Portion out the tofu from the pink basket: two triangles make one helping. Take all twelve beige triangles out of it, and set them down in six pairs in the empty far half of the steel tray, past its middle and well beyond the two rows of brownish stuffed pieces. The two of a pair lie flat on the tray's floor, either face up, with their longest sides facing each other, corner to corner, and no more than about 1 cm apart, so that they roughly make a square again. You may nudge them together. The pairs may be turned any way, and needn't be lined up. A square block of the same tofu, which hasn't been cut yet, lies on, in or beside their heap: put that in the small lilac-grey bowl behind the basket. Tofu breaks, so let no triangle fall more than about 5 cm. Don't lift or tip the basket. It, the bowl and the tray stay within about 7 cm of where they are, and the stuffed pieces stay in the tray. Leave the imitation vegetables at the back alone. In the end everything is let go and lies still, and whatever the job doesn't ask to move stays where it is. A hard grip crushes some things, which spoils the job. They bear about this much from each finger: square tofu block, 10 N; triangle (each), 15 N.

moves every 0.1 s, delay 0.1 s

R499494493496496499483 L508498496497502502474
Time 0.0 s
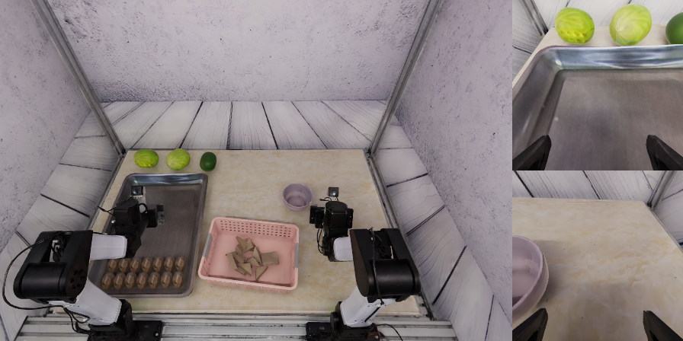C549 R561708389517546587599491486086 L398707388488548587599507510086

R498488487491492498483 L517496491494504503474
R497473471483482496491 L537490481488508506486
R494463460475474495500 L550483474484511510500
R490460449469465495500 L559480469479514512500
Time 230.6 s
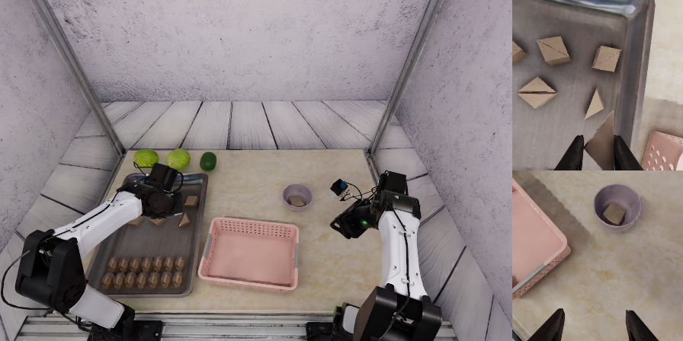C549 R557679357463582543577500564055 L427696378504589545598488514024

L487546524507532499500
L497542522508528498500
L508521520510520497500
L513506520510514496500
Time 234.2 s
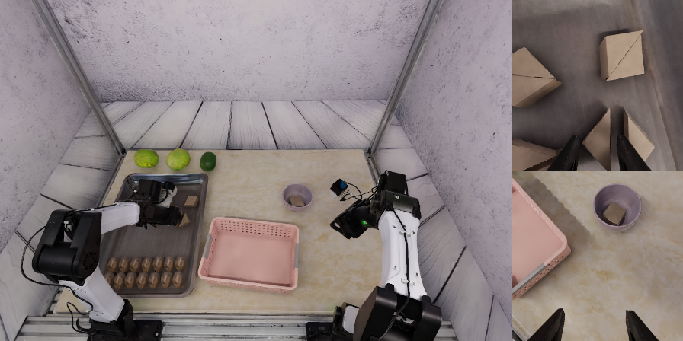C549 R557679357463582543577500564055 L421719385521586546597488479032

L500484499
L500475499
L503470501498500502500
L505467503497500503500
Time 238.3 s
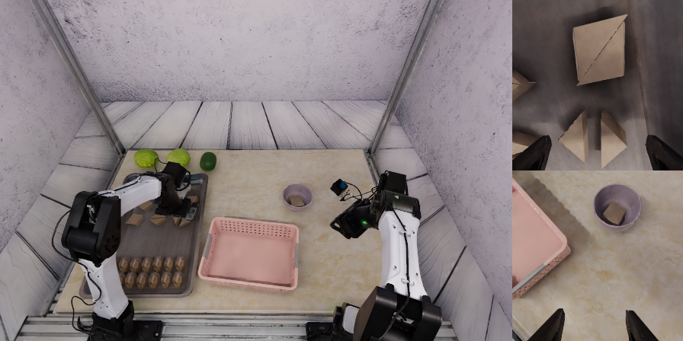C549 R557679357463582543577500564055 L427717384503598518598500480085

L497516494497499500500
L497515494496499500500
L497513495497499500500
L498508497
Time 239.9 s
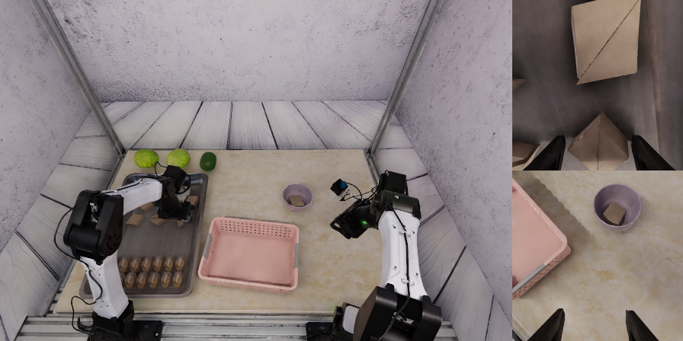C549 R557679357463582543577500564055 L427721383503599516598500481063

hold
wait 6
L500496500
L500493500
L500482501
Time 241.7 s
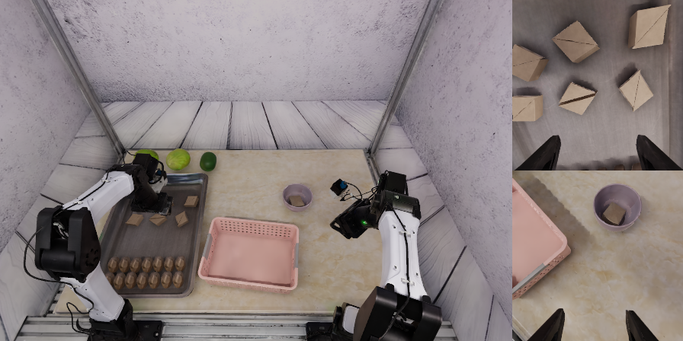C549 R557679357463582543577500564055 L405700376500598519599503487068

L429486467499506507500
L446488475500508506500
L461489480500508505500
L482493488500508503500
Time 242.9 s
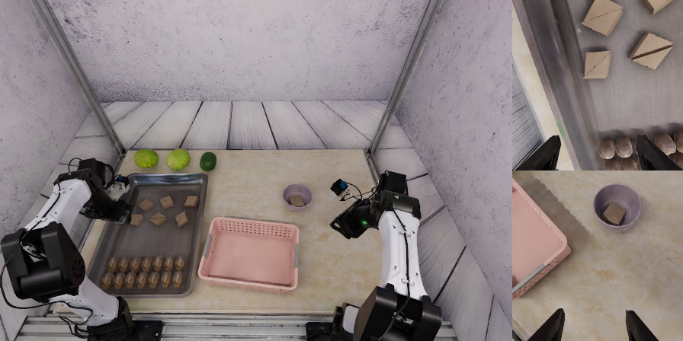C549 R557679357463582543577500564055 L383695367494598518598509482068

L501502499
L501502499
hold
hold
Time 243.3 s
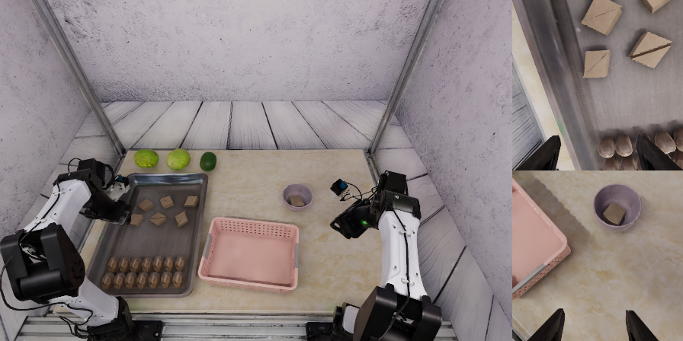C549 R557679357463582543577500564055 L383695366494598518598509482068

hold
hold
hold
hold
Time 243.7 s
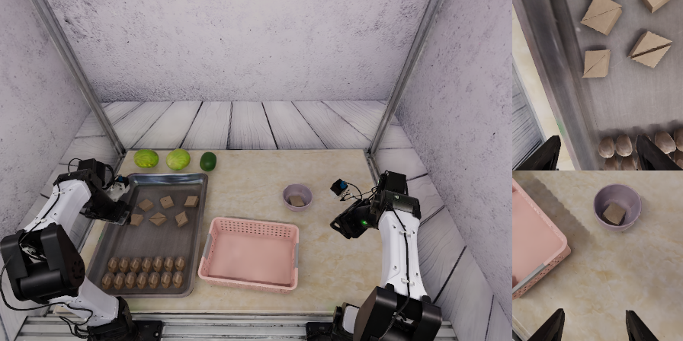C549 R557679357463582543577500564055 L383695366494598518598509482068

hold
hold
hold
hold
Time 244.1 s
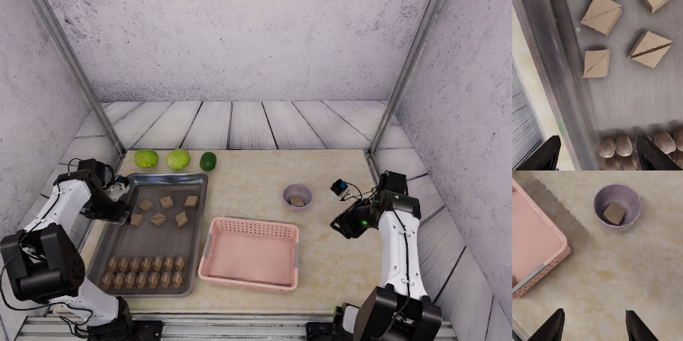C549 R557679357463582543577500564055 L383695366494598518598509482068

hold
hold
hold
hold
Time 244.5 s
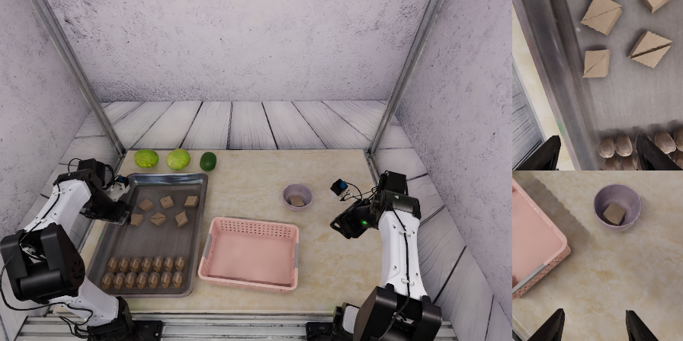C549 R557679357463582543577500564055 L383695366494598518598509482068

done
